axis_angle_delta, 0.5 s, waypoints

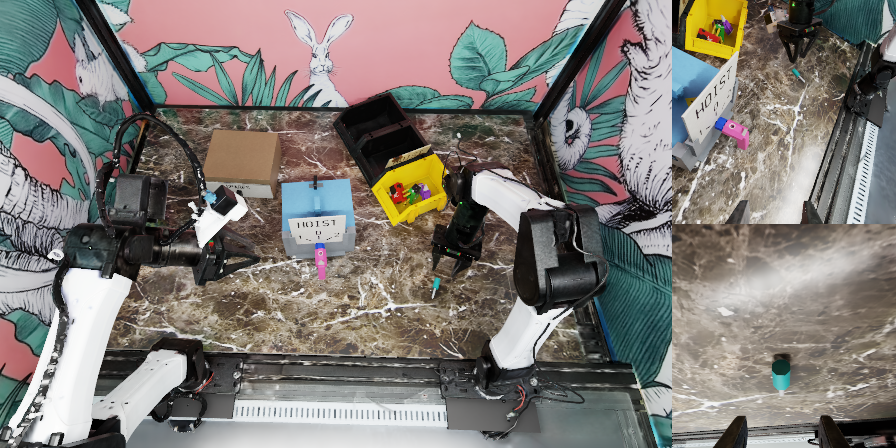R 230 -229 56, -38 15 -91, -34 -94 -1, 37. L 167 160 268, 19 -81 -55, -86 -41 30, 29. Camera -97 6 875, 47 1 -88, 2 -100 0

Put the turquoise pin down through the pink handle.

right position: -0.9 0.6 -2.7; rotation: 0.13 -0.83 -0.54 0.9; gripper: 3.8
left position: 0.0 0.0 0.0; rotation: 0.34 -0.68 -0.65 0.1; gripper: 3.0
